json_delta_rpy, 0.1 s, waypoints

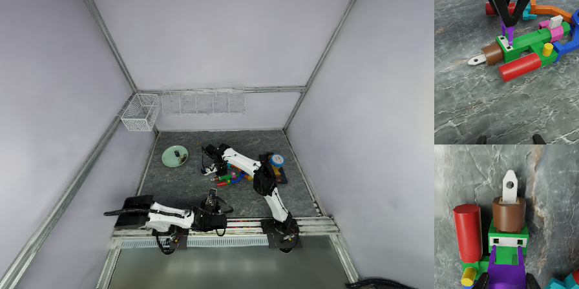R 289 22 87, -1 1 -100, 98 18 -1, 27. L 135 62 87, 82 -23 -52, -27 -96 0, 31. Camera -108 38 889, 62 0 -78, -2 -100 -1

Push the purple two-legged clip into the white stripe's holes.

{"right": {"position": {"x": 0.3, "y": 2.3, "z": 0.5}, "rotation": {"roll": 0.5, "pitch": -0.1, "yaw": -0.1}, "grip": 0.00}, "left": {"position": {"x": 0.6, "y": 0.4, "z": -0.2}, "rotation": {"roll": -0.3, "pitch": -0.2, "yaw": 0.3}, "grip": 0.32}}
